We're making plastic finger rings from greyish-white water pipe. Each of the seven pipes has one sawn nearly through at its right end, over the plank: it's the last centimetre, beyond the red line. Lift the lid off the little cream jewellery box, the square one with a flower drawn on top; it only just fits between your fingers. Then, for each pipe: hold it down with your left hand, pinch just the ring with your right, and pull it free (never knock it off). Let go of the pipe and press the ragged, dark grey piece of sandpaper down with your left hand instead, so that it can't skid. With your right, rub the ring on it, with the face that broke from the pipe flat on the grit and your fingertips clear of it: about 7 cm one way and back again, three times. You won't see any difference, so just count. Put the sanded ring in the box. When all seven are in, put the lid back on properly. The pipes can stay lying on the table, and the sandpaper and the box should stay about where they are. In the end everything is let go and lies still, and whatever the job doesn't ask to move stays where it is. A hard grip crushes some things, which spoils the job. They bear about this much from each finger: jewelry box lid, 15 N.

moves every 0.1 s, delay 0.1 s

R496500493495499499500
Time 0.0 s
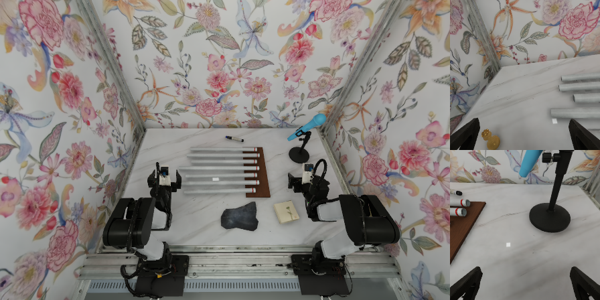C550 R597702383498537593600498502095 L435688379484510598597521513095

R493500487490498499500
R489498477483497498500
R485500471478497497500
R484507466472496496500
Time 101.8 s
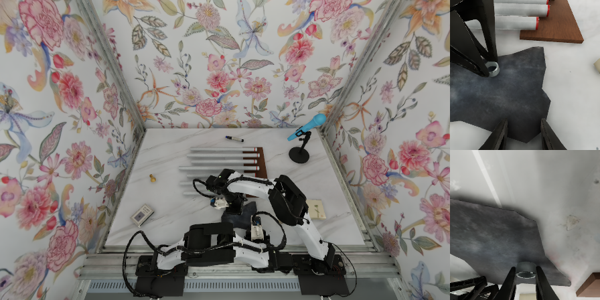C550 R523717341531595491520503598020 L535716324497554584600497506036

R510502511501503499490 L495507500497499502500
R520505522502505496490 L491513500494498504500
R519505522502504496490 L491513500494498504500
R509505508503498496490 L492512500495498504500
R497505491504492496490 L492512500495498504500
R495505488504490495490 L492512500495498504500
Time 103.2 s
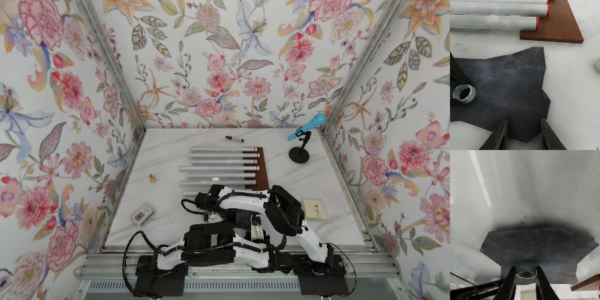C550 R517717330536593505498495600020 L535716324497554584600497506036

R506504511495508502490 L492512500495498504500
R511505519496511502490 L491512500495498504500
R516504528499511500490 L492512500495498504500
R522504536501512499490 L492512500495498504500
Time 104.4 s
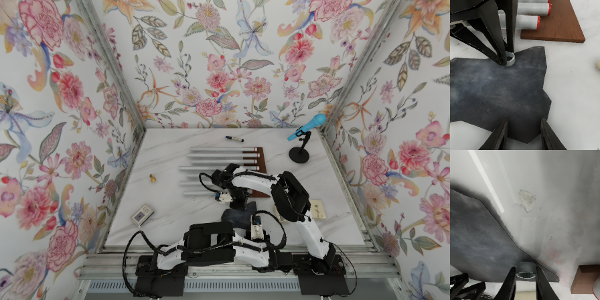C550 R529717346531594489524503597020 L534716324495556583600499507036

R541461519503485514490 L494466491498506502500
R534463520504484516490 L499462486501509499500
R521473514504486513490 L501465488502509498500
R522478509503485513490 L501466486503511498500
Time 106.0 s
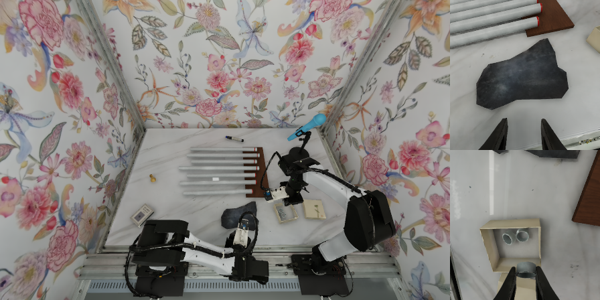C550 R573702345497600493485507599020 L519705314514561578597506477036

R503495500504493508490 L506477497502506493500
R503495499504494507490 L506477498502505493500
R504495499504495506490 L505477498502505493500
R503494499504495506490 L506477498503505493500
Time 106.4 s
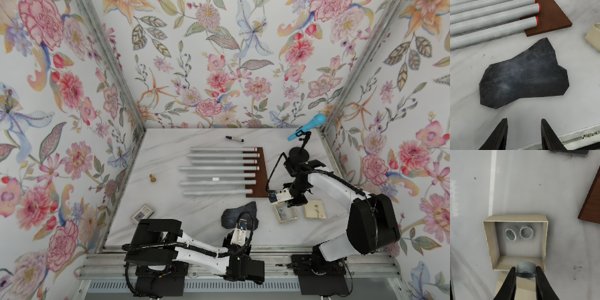C550 R575703344493600493480506598020 L517704314517561577596506474036

R502494500504496506490 L506478498503504494500
R500494501504497505490 L508479498503503494500
R498493502504497504490 L509479498503503494500
R497493503504498504490 L509479498503503494500
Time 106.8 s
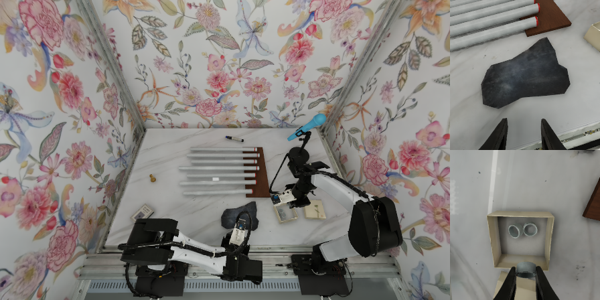C550 R577703343491599493478505597020 L517703314518561577596506472036

R497493503504498503490 L509479499503503493500
R497493503503499503490 L508481500503502494500
R497493502503499503490 L506486501503500496500
R497494502503499503490 L504492502503500498500
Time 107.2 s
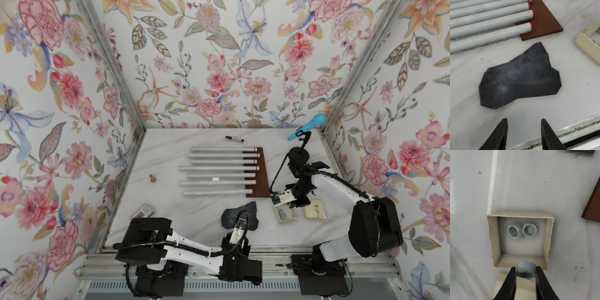C550 R577703343490599494476504597020 L518700313523560576595503470036

R498495502502500502490 L503494501
R499498501 L502496501
L502497501
L502498500
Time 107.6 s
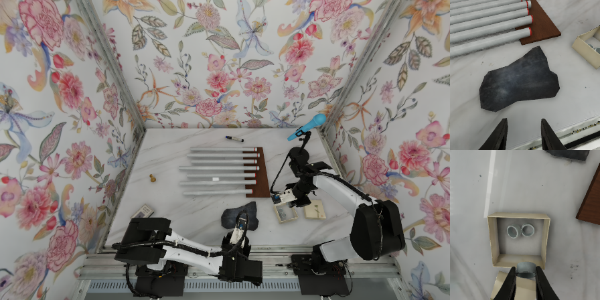C550 R576702344488599496476501597020 L519699313523558578595502470036

hold
hold
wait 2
R500505501 L500500507499502501500
R500510501 L500500514499505501500
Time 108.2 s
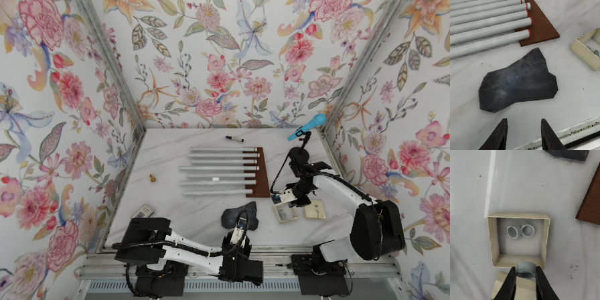C550 R576702344488599496476501597020 L519698313524558578595502469036

R501517501 L501499522498509501500
R501524499500500499490 L500501528497512502500
R501527499 L503501529496516503500
R501527500 L508502529496520504500
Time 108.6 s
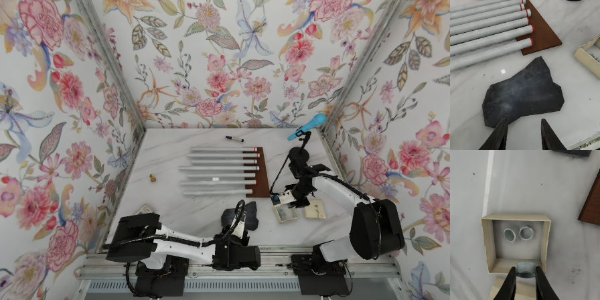C550 R576706344488599497476500597020 L518696322527558577594503465036

R501524502501501499490 L511502528496522504500
R501522503 L513501527496524503500
R501515502 L514501525495524502500
R501510502 L514500525496525501500
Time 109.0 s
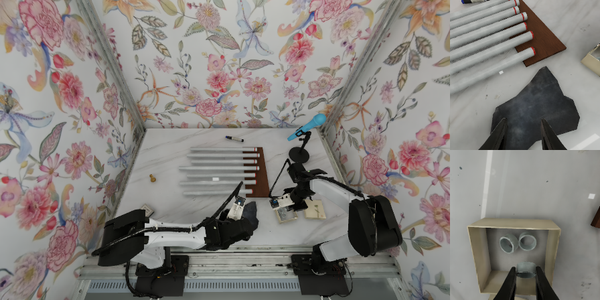C550 R576712344488599497476500597020 L517696334533562571588506454036

R501506501500500499514 L514499523496525501500
R502506499499500499508 L515498522496525500500
R502497497499501499506 L517497521496525499500
R502488496 L519495523497525498500
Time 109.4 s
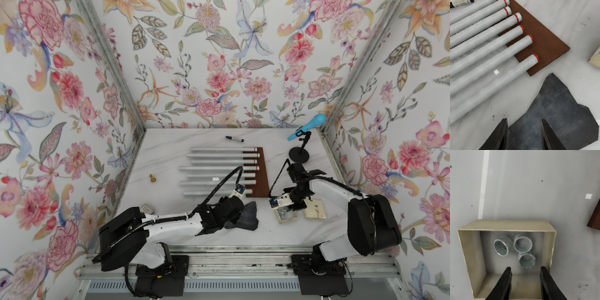C550 R576713345487599499476498597029 L517696345540567563580508440036

R502476496 L521494524497524497500
R502464498 L520495524497524497500
R499462507500501503500 L520495523498524497500
R497468511499501508500 L518496523498524497500
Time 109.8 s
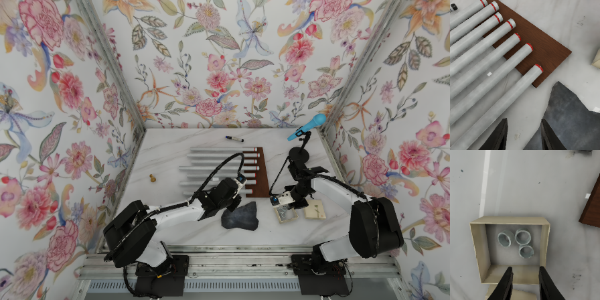C550 R576706346487599500476497597028 L518696355548570553570507429036

R493477517497502514500 L516499522497523498500
R489484521496501518500 L514501521497523498500
R484488528496500522505 L513503521496523499500
R481489532498500525505 L512504520496523499500
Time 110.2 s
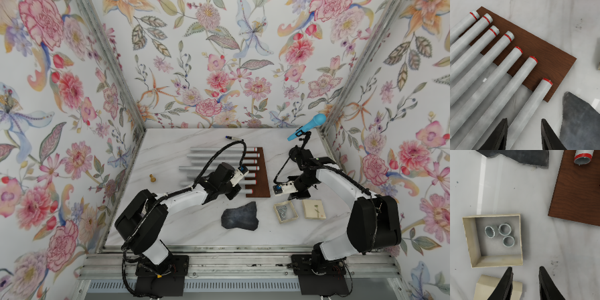C550 R576699352477597501481494598028 L520695365554571546560507420036

R479490535499500528500 L512504521496523499500
R478490536501500529500 L511504521496523499500
R478491539502501530500 L510505521495523499500
R477491541503501530500 L509506521495523498500
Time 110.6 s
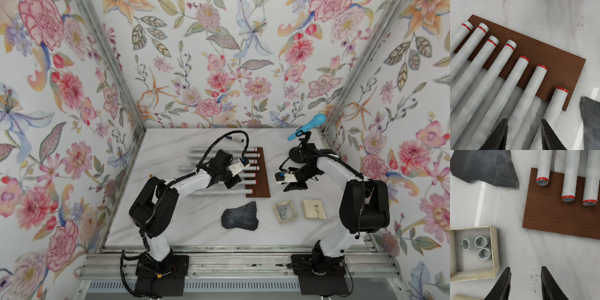C550 R572699364452588499486493599032 L522696377559573534544506411036

R478493542503501531500 L507507520494523498500
R478494541503501531500 L507507520493523499500
R480496541503502531500 L507507519493523499500
R480496540503502531500 L506507518493523499500
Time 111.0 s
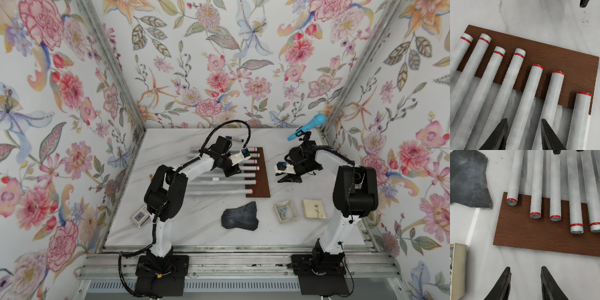C550 R567700377430572501492490599032 L523696389561576523529506404036

R481498540504502529500 L504510514492522499500
R482500540504502528500 L503512513491521499500
R482502536503502525500 L502516507490518498500
R484503532503502521500 L501518500490515498500
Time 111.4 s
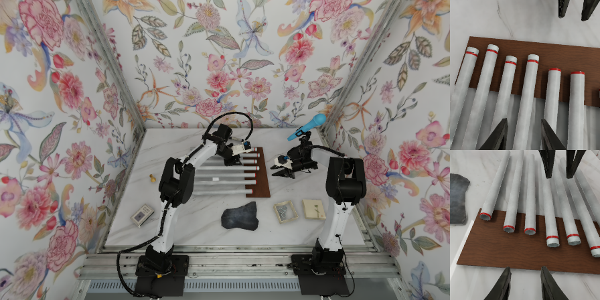C550 R563703388414552504497487599032 L524697401562578513512507401036

R486502526502502517500 L501517494490512497500
R487502520501501512500 L502516491491509496500
R487502516501501508500 L503514490492507495500
R488504513500500505500 L503514490493505495500
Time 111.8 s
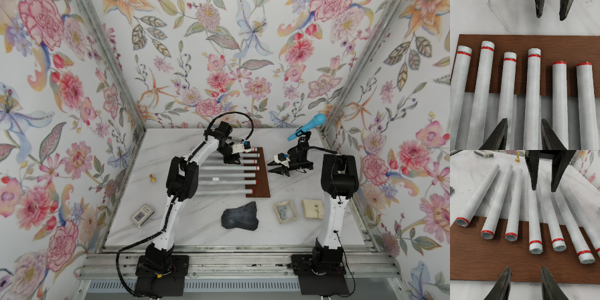C550 R560706395409540507501485599032 L524700403560580505503504400036

R488504510499500504500 L504513493494503494500
R488506507498499503500 L504513494494503494500
R489506506498499503500 L504514494494502494500
R489506507499499503500 L504516494494502494500
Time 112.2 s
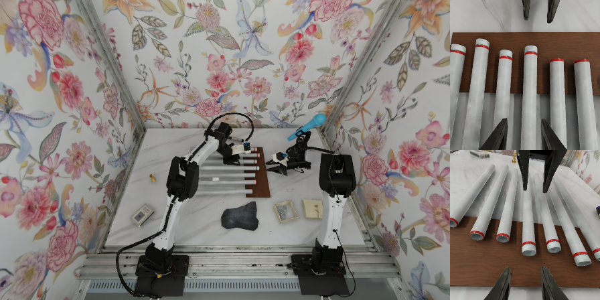C550 R559708398408538509503484599032 L524702402560580503501503400036

R489506507499499503500 L504518494494502494500
R490504505499499503500 L504515494494502493500
R492502503499499503500 L505513495495502493500
R493500502499499503500 L505511495495502493500
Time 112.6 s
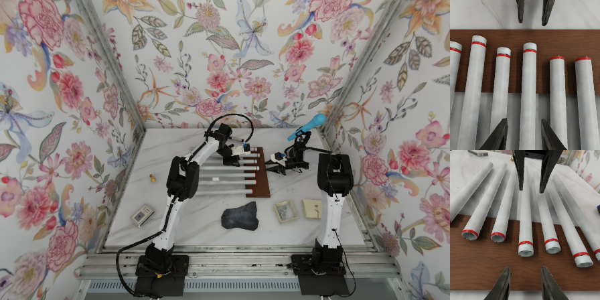C550 R558710400408538509503483599032 L524704401560580502501502400036

R493500501498499503500 L504509496495502493500
R493500501498499502500 L504508495495502493500
R494500501498499502500 L504508495494502494500
R494500500 L504508495495502495500
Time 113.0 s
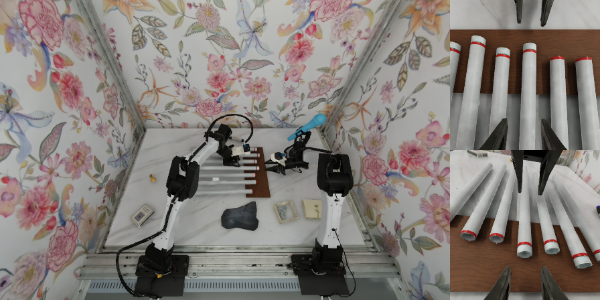C550 R557709400408537509503484599032 L524705401561579502501501400036

R496500499 L504506496496502496500
L504501497498501496500
L503498498
L501498499
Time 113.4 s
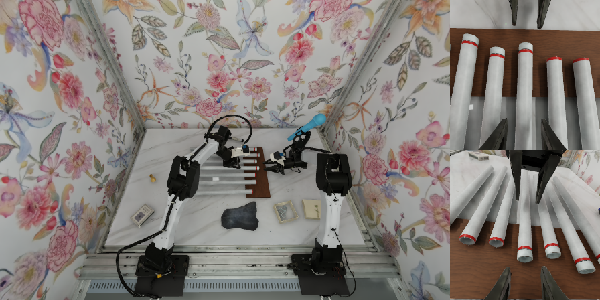C550 R556709400407536508502485599032 L524707401563577498500498400036

L500496500
L500495501
L499496501
L499496501
L499496501
L499496501
L500496501
L500496500
R498504500 L500501501
R496507501 L500505501
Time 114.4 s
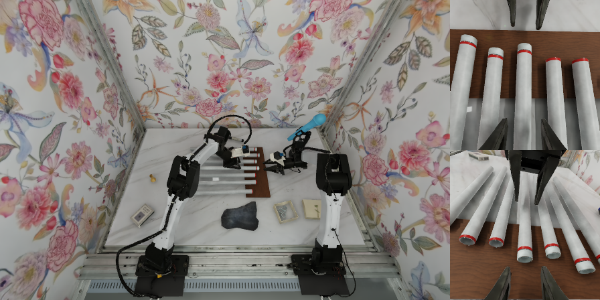C550 R556709400407536508502485599032 L525707400565576497499497400036

R494510501 L500510501501501501500
R493511500 L499513501
R493510499 L500513502
R493509498 L499516501
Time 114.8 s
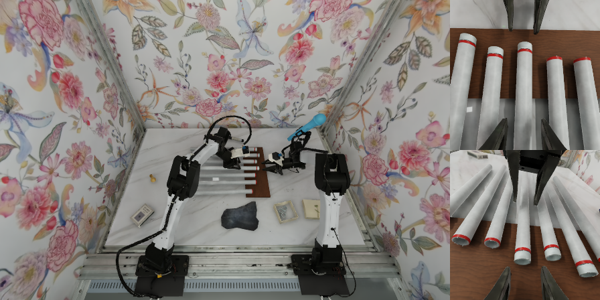C550 R554711401407536508502484599032 L525709400565576497499497400036

R493508498 L499517501
R493507498 L499518500
R492507499 L499516500
R492506499 L499514500
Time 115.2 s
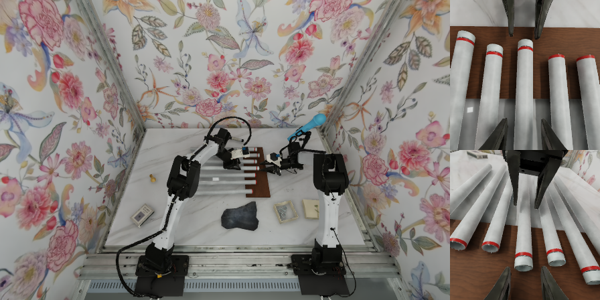C550 R552712401407535507502484599032 L525710400565576498499498400036

R495506498 L499512501
R498505498 L499512500
R500505498 L499512500
R501504498 L499512500
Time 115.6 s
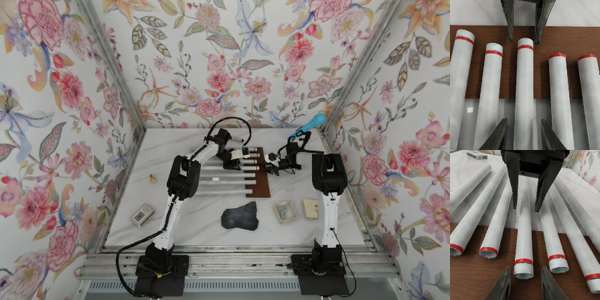C550 R550713401407535507502484599032 L525711401565576498499498400036

R501505498 L499512500
R501505498 L499512499
R501504498 L499510499
R501503499 L499505500
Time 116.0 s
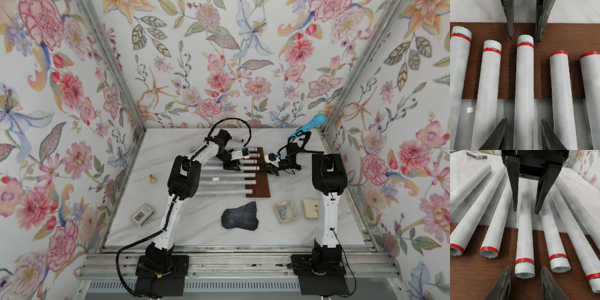C550 R550713400407535507502485599032 L525713400565576497498498400036

R501502500
hold
hold
hold
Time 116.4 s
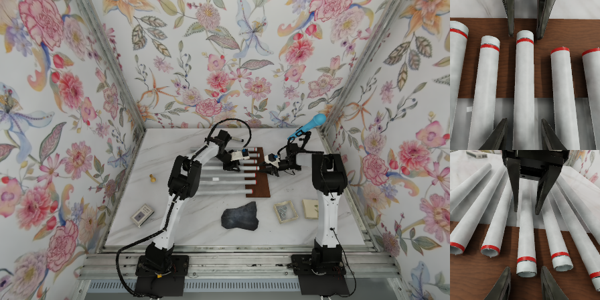C550 R550714400407536507502486599032 L525714400564577497498498400036

hold
hold
hold
L500501500500500500464
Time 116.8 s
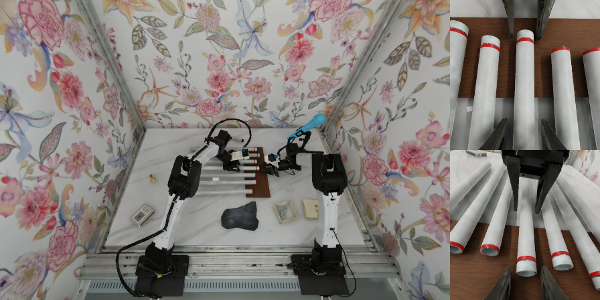C550 R550714400407536507502486599032 L525714400564577497498498400036

R500499501 L500503500500500500464
R500499501500500501468 L500503500500500500480
R500499501500500501468 L500503500500500500480
R500499501500500501480 L500502500500499500480
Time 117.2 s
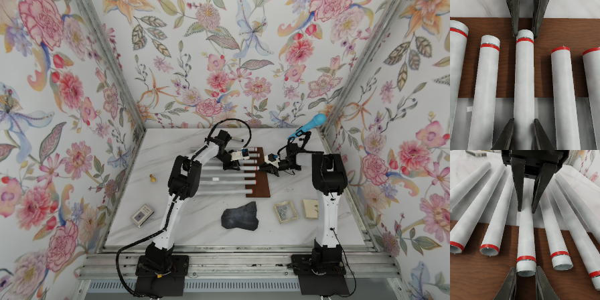C550 R550714400407536508502485599020 L525714400564577497498498400021

R500499501500500501480 L500502500
R500499501500500501480 L500502500
R503498501 L499502500
R507498501 L498502500
R510498500 L497502500
R513497500 L496502500
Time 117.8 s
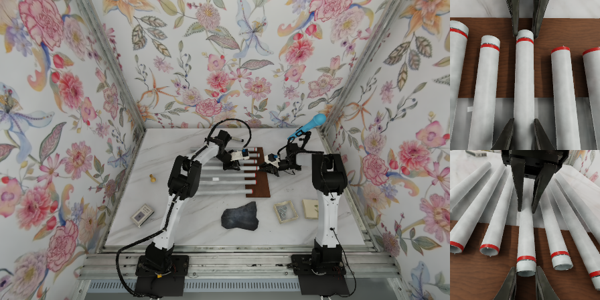C550 R550714400407536507502485599020 L525714400564577498498498400021

R518497500 L495503500
R523496500 L494503500
R523492495499501498490 L495503500
R522488490499502495490 L496503499
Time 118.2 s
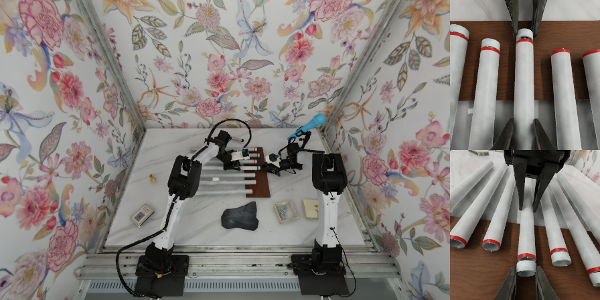C550 R553714400407537506501485599020 L525714401565576498498499400022

R514484482498502491490 L496502500499499502514
R506478476499501487490 L496502500499499502511
R502473473500501484490 L496496500499499502509
R500474473500501482490 L497489499
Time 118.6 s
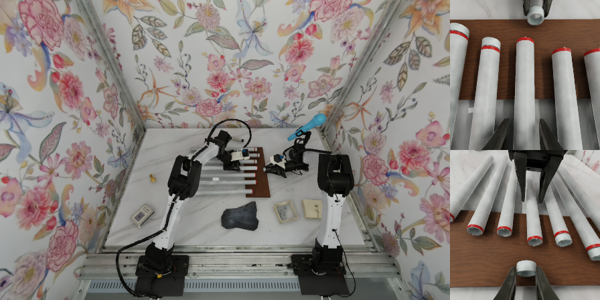C550 R558713397410542508504489599020 L525714401565576498498499400033

R499480470498502481490 L497477500
R499486468496503480490 L498466501
R501491467495504479490 L499460502
R501492467495504479490 L498462499
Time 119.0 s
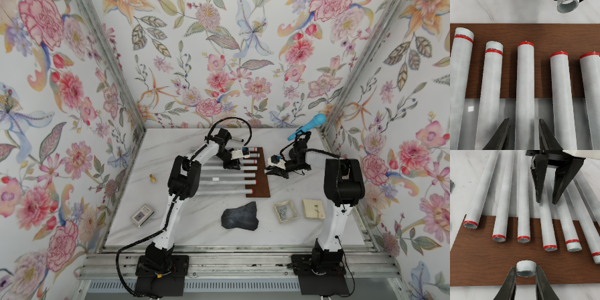C550 R557705389418556509503488599020 L525711401564577498498499400032

R501493467496504479490 L497470490498495500500
R502495467496505479490 L496473484499491499500
R502497467496505479490 L496473476501485498500
R503498468496505480490 L500464478506480496500
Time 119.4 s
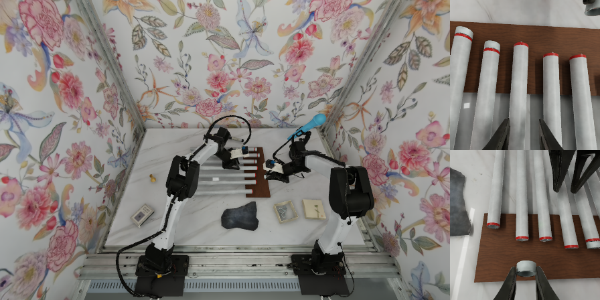C550 R555702378432572509503491600020 L522709397562578497503494400032

R504499469496505480490 L505459480511476494506
R505501469496505480490 L508459482513474493506
R505502471497505480490 L505463481512472492500
R506502472497505481490 L501466481512470492500
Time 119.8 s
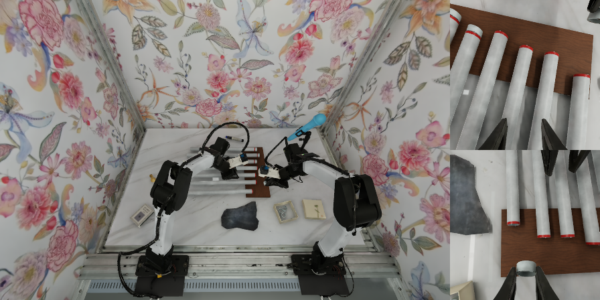C550 R554702369446584507504494600020 L520705384561579511523496403037

R507503476497505481490 L498467480512469492500
R508503479498505482490 L496465480512469492500
R509502484498505485490 L499465490511475492500
R508501487499504486490 L498467489510475492500
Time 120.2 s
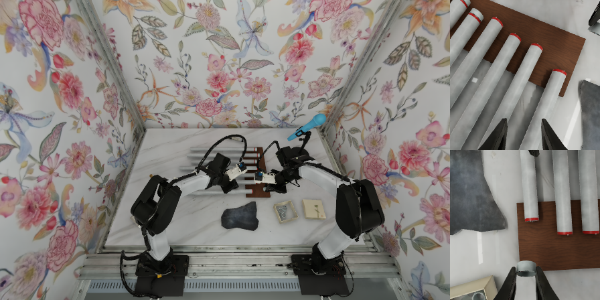C550 R553703362460591505506497600020 L518703370556577530546501411037

R508501488499504486490 L496470484509475492500
R506499489500503487490 L493475481508477493500
R503498491500503487490 L497474476508477493500
R502496494501504486490 L499474477508476492500
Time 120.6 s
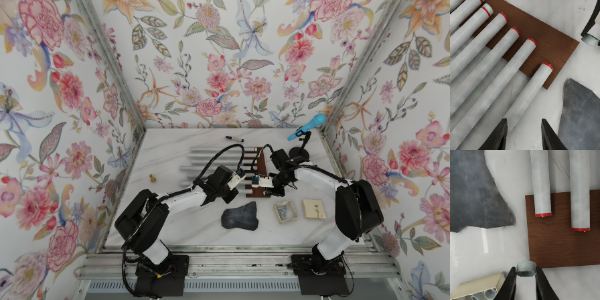C550 R553705358471596503508499600020 L516700361551575543561504421037

R501495496501503487490 L498477476508476493500
R498496497500503486490 L499479474507475493500
R498499495499504485490 L499481474507472493500
R498500495499504485490 L499484477506474493500
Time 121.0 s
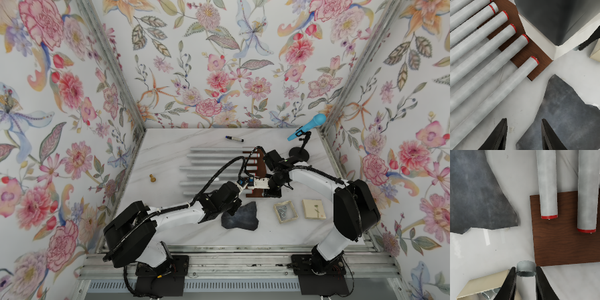C550 R552704357480598504510498600020 L518698350545572553571506430037

R494499492499504484490 L498489476506472494500
R491498491499504483490 L498492475506470494500
R492498492499504485490 L498493481506472495500
R490500491498504483490 L504495482506471495500
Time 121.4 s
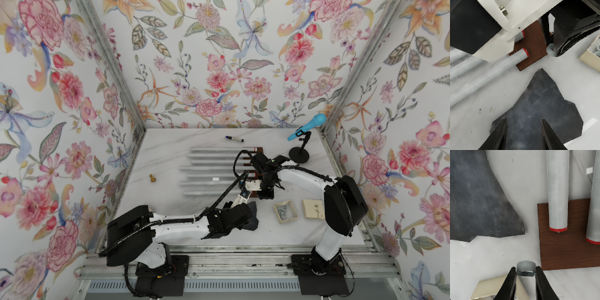C550 R547705355493600501511499599020 L521698339537568563583507445037

R487501491498505481490 L508493483507468494500
R491500494499504484490 L505490490507473494500
R487502489499504484490 L506493487508473494500
R487502487498505482490 L503496488508470494500
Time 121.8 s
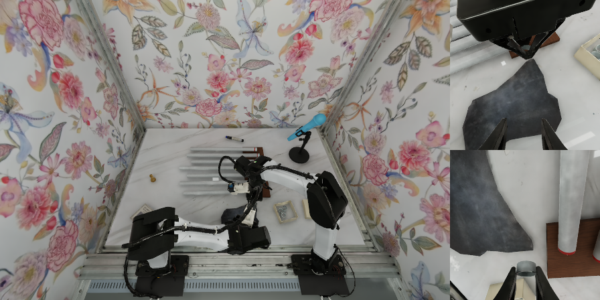C550 R538706352507600499513500599020 L527701328522567571593507465037

R482504488499505480490 L509500487509470495500
R482506486498504481490 L507502487508473496500
R493503486498504483490 L497497494508477497500
R501501489499504486490 L493495501508481498500
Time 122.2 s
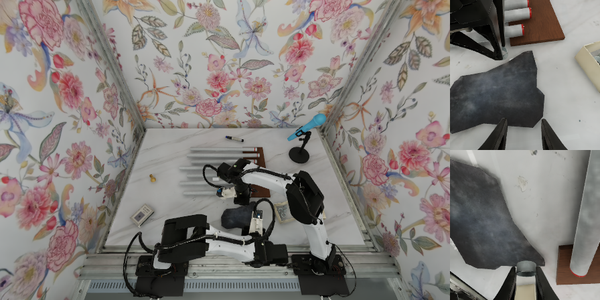C550 R527710348521598496516501599020 L534706322507564577599503489037

R503500490500503488490 L492494504508485499500
R503501491500502489490 L495496505508488500500
R502501492500500490490 L496496504507491500500
R504500494500499492490 L496492504506494501500
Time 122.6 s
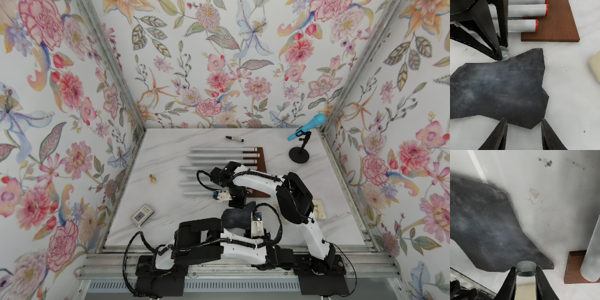C550 R525711346528596494520501598020 L533710322496562578600501504037

R507500497500499493490 L496490505506496501500
R509501500500499494490 L497491506506498501500
R508503500501499495490 L497493508506499502500
R508504500501499495490 L497495508506499502500
